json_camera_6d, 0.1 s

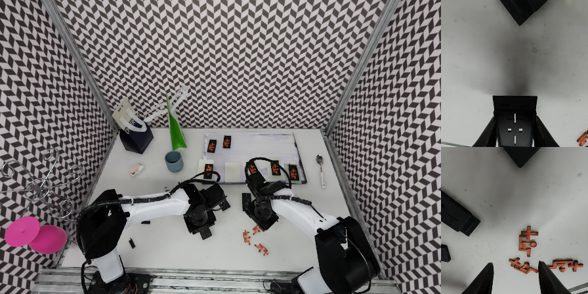R 138 279 838, -8 60 80, 66 63 -41, 46. L -67 302 842, 7 63 78, 90 -37 22, 38. Camera 881, -2 -64 -77
{"right": {"position": [0.138, 0.279, 0.838], "rotation": [0.751, -0.492, 0.440, 0.656, 0.632, -0.412], "gripper": 0.046}, "left": {"position": [-0.067, 0.302, 0.842], "rotation": [-0.426, -0.686, 0.590, 0.902, -0.372, 0.220], "gripper": 0.038}}

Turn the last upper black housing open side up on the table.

{"right": {"position": [0.149, 0.287, 0.835], "rotation": [0.775, -0.492, 0.397, 0.632, 0.590, -0.502], "gripper": 0.045}, "left": {"position": [-0.076, 0.317, 0.853], "rotation": [-0.450, -0.680, 0.579, 0.893, -0.346, 0.287], "gripper": 0.034}}
